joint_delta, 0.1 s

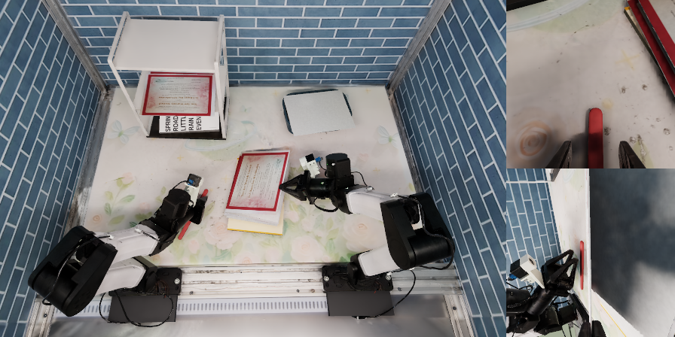R joints 14 87 27 15 -55 53, 263 -101 93, 21 89 -41, -12 -39 -91, 1. L joints -32 73 9 25 -6 -5, 256 167 35, 71 -33 -63, -42 -91 0, 37. Camera -123 17 963, 46 -3 -89, -2 -100 2

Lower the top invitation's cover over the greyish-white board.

R508506512490497489512 L499598484607496499501
